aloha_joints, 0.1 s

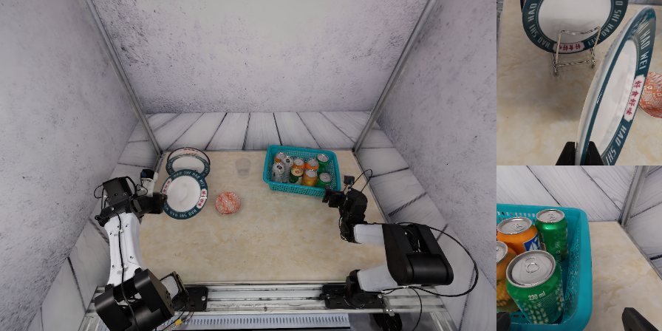R joints -2 83 20 46 5 1, 384 -334 130, 95 -13 -29, -13 -99 0, 88. L joints 31 65 55 -44 33 24, 294 376 215, 71 -22 -67, -15 -98 16, 6. Camera -139 55 875, 67 0 -75, -1 -100 -1
[0.534, 1.133, 0.964, -0.766, 0.573, 0.421, 0.07, -0.032, 1.455, 0.348, 0.805, 0.084, 0.023, 1.00]

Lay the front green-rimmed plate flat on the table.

[0.616, 1.128, 0.839, -0.807, 0.706, 0.311, 0.00, -0.032, 1.455, 0.348, 0.805, 0.084, 0.023, 1.00]
